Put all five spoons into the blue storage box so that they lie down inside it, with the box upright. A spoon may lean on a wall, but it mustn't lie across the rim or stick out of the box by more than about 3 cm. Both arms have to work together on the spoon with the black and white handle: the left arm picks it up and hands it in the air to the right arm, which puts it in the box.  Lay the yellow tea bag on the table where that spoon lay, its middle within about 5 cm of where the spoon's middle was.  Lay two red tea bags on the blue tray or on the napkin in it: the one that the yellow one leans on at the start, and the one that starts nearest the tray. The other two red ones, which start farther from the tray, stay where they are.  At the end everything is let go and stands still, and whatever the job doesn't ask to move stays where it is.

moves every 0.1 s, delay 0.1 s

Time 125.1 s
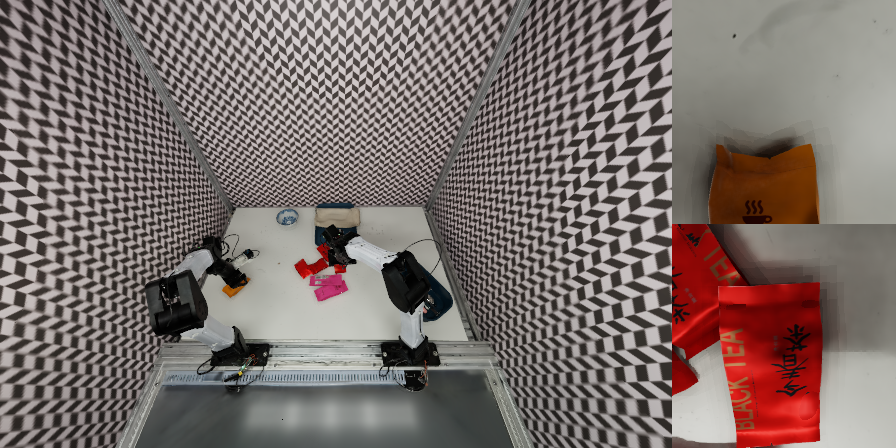C551 R500707366496595530600501509065 L389712349515598514573499432078

R502516497498498498500
R503517496498498498500
R502516497498498498500
R503515496499498498500
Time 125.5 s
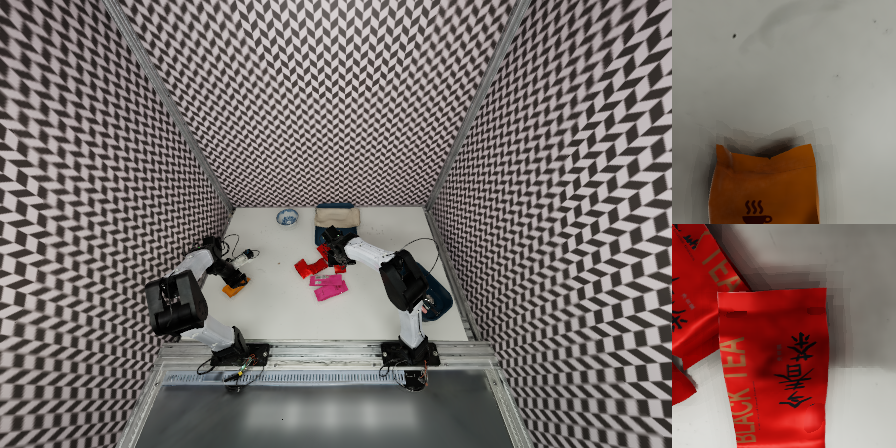C551 R499710367496595530600501509065 L389712349515598514573499432078

R502515497499498498500
R502515496499497498500
R502515497499497498500
R502516496499497498500
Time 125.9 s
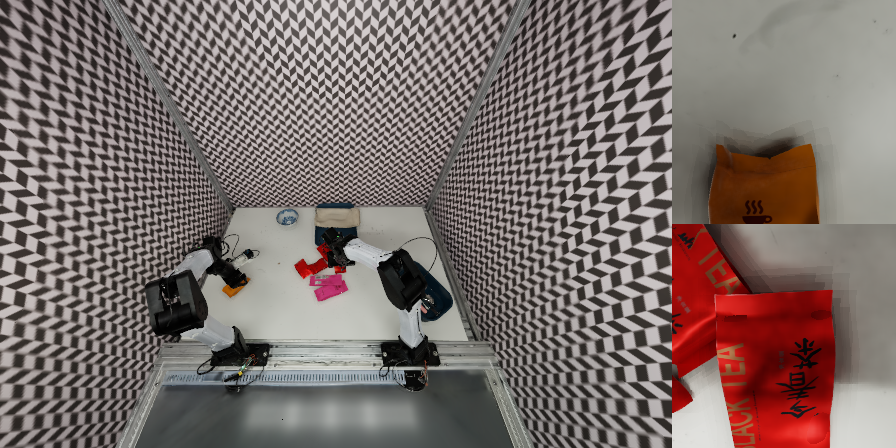C551 R499712367496595530600501509065 L389712349515598514573499432078

R502516496498497498500
R502515496498497498500
R502515497499497498500
R502515497499497499500
